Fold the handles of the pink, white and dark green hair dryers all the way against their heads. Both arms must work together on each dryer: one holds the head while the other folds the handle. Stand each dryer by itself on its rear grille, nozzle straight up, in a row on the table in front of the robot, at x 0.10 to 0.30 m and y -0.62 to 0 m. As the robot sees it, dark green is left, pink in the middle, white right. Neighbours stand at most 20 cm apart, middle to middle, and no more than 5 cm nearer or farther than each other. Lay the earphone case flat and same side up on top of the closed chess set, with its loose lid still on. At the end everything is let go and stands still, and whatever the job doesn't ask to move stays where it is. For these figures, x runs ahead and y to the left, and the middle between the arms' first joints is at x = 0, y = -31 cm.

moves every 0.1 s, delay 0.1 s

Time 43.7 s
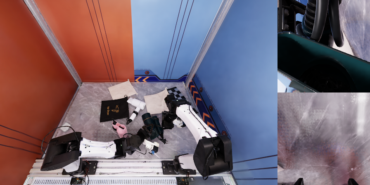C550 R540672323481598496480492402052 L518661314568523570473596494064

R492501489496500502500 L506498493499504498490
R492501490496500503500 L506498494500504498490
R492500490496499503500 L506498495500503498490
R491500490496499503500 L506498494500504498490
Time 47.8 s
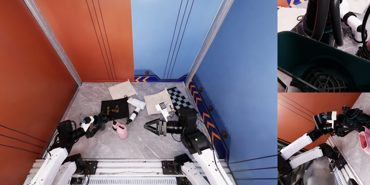C550 R506622300402516513520583553052 L427670324563539567569512428064

R499495502508499501500 L510521479487504493490
R499496502506499501500 L508516483488503495490
R500497501504500501500 L505511487491502496490
L503508491493501498490
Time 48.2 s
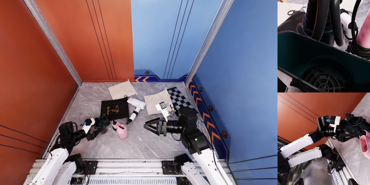C550 R506621301402514513518579558052 L429674321567540562567504426064

L502506493495500498490
L501505495496500499490
L501503497
hold
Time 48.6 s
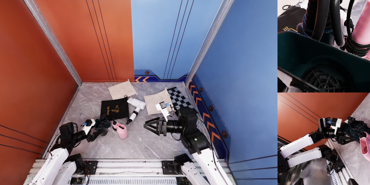C550 R506621301402513513518578560052 L430675319568542560566500425064

hold
hold
hold
hold
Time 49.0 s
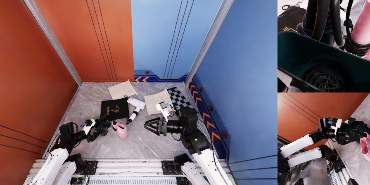C550 R506620301402513513518578560052 L430675319568542560566500425064

L500501500499500500530
L500500500499500500530
L497496498499500500525
L492493497
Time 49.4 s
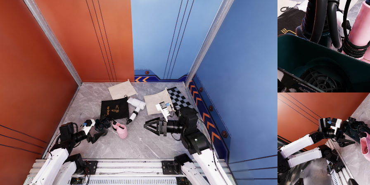C550 R506620301402513513518578560052 L431675318570541559565499424092

L487487494
L486484489
L486484484497500502500
L488486479496501502500
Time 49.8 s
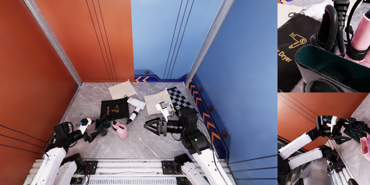C550 R506620301402513513518578559052 L426668318568539562567502426092

L489486477495502501500
L491486476494503500500
L497476478492505500500
L502465480491507501500
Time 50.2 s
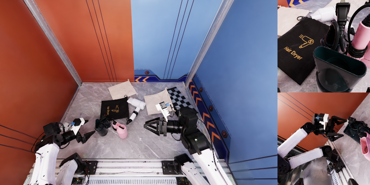C550 R506620301402513513518579559052 L420660316565540564569505427092

L511456487485510507500
L515456492477511511500
L520465499470509515500
L516476506465502517500
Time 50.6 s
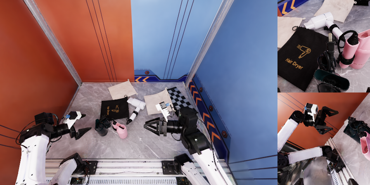C550 R506621301402513513518579559052 L423641316569548554557509418092

L516490516462494518500
L517497524463489521500
L525508532465484523500
L530514538467481525500
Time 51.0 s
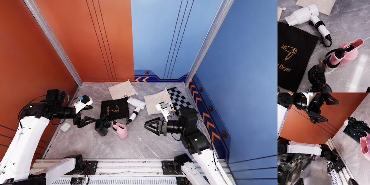C550 R506621301402513513518579559052 L435631323566569531549492413092

L535526539470478527500
L537535540473477528500
L538545534477476529500
L539548530481476530500
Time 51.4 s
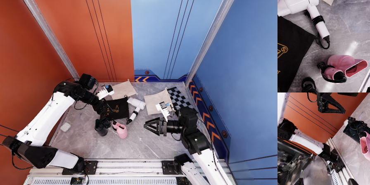C550 R506621301402513513518579559052 L454636336549586514558480421092

L539551524486475529500
L540552521489475529500
L535551515493475527500
L532549513497476526500
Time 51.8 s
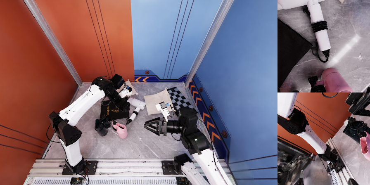C550 R506621301402513513518579559052 L475650344529596506573482434092

L520542507500479523500
L512534505501481520500
L497522504502486517500
L488514505502490514500
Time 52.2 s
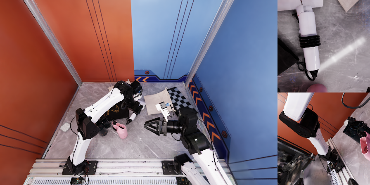C550 R506621301402513513518579559052 L490661345516599506583490445092

L481510505502493512500
L481509505502495511500
L482509505501496511500
L483509504501497511500
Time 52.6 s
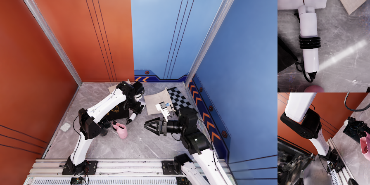C550 R506621301402513513518579559052 L490662345513599507586492450092

L484508504501498510500
L488508504501498508500
L492505504501499505500
L496502503
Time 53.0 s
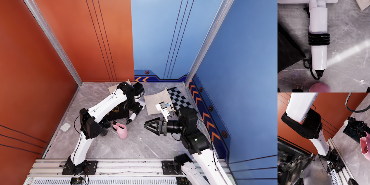C550 R506621301402513513518579559052 L486664345505600507587499451092

L498500502
hold
hold
L502499500
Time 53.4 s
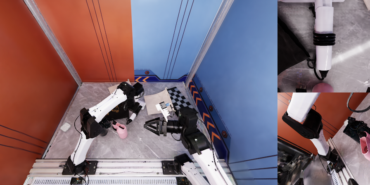C550 R506621301402513513518579559052 L485664346503600508588501452092

L502499499
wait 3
L502514500499500499479
L502529501499501500479
L503548502498501500488
L505553505
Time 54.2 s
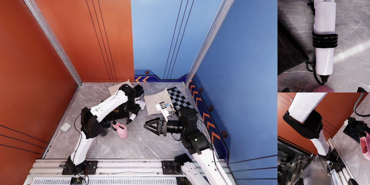C550 R506621301402513513518579559052 L485672345500600505588502452072

L508545508503501495500
L510536510504501494500
L511521512505501493500
L510514510504501494500
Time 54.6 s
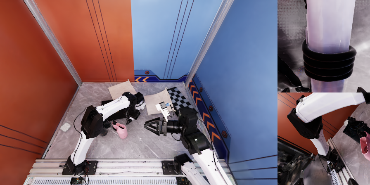C550 R506621301402513513518579559052 L484688345499600504588503452072

L506510506503501496500
L503508503
L501506500
L501503499
